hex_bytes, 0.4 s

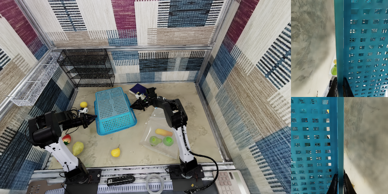R -119 799 534, -96 25 -16, 26 96 -7, 10. L -369 781 438, 90 18 40, 11 -98 19, 9. Camera 883, -2 79 62, 100 2 0

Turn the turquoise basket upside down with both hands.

7E19A196E68D80E805F238B160079B97A6F1869F57
